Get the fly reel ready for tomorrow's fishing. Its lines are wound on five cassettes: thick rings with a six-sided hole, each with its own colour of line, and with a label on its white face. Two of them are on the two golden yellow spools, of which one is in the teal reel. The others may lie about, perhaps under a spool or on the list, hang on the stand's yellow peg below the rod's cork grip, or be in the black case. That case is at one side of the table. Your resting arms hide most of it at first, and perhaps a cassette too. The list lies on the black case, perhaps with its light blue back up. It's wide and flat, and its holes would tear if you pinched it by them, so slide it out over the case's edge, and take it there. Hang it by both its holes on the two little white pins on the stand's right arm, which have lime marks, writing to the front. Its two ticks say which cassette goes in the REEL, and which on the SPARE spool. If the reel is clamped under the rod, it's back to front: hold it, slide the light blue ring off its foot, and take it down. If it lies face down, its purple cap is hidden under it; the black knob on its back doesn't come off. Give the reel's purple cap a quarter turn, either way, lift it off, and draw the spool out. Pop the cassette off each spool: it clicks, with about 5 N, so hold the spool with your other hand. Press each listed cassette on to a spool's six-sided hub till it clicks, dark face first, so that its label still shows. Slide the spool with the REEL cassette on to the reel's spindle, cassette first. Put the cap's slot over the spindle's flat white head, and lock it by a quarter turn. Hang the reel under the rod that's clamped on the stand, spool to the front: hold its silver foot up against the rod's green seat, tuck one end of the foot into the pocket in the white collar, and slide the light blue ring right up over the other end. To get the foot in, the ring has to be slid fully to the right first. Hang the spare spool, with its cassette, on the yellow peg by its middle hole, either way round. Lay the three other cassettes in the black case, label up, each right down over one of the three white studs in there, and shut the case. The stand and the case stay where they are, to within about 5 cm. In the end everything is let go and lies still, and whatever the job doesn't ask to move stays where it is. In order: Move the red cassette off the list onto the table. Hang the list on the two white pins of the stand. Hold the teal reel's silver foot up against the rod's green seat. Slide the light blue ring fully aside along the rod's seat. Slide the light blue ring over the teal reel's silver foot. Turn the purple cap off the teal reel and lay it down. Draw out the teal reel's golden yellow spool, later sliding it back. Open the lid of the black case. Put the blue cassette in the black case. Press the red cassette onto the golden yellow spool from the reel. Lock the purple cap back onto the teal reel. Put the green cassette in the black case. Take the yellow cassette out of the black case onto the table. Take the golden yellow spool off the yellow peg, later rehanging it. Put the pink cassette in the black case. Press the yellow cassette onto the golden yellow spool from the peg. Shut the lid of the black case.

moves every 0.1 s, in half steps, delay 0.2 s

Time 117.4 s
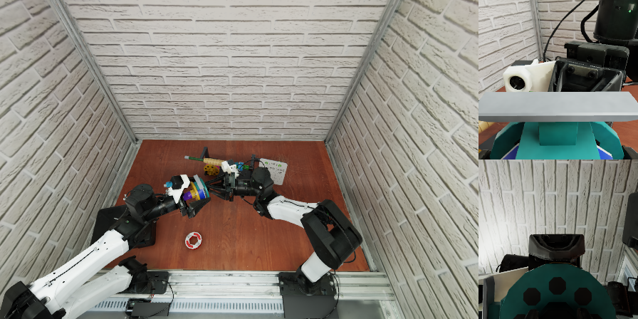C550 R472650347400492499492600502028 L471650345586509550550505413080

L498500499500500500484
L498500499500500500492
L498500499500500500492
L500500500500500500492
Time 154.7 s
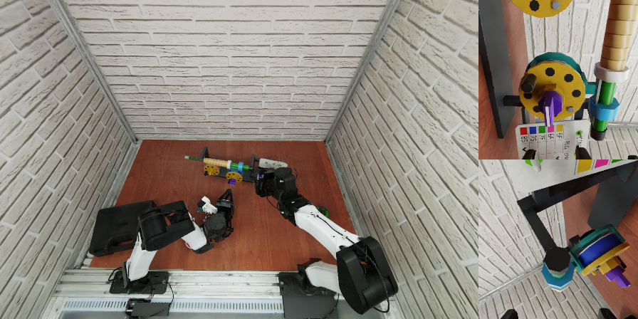C550 R518670374450538578488586450055 L491691366520501598495400502027

L510510540503504495500
L509510533
L508510530
L509512526
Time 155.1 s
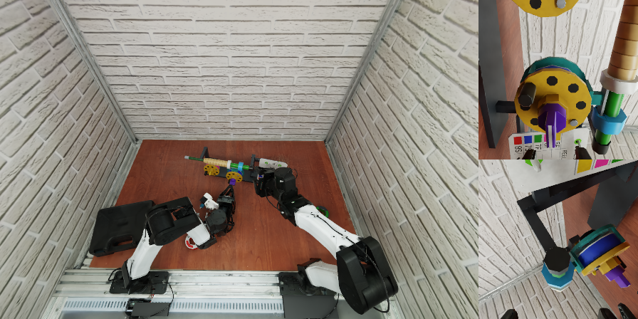C550 R518670374450538578488586450055 L492692372520499598492400501027

L507512525500500500500
L507510525
L505508528
L501512526
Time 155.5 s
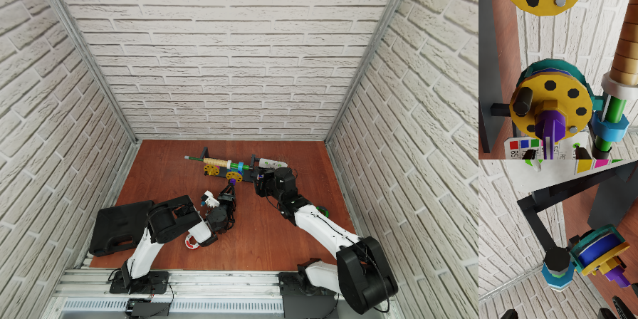C550 R518670374450538578488586450055 L493691374520498598490400500027

L501518519
L504520514
L505520512
L505520512
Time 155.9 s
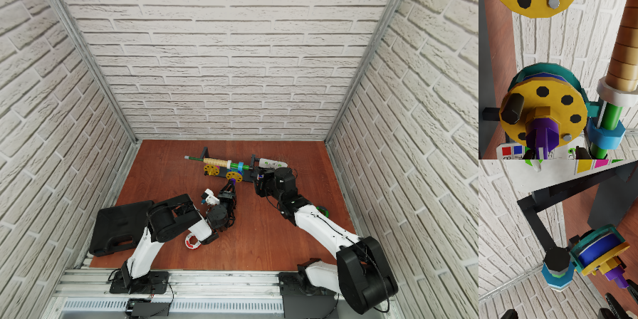C550 R518670374450538578488586450055 L493691376519497598489401499027

L505520512
L501518510
L501510507
L501504503
